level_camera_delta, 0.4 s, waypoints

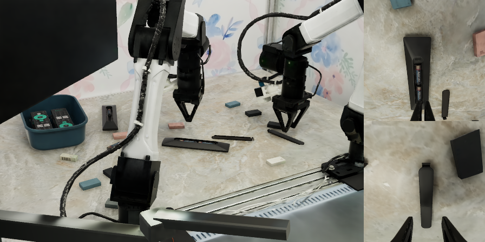R 301 597 1343, -1 100 1, 69 0 73, 36. L 26 554 1296, 2 100 9, 19 -9 98, 0. Camera 639, 1 40 92, 100 -1 0

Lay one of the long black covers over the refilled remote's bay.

R501530498498500498499 L500501500500500500500
